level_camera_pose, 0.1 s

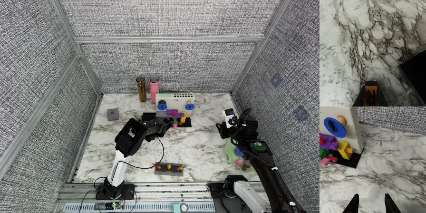R 336 671 412, -21 57 79, 97 0 25, 36. L -119 873 466, -63 70 34, 48 0 88, 15. Camera 887, 0 78 63, 100 1 0
R584668353479557579597500525036 L470718367437570534548500588015

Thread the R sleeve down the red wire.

L471715367438570535548499588000
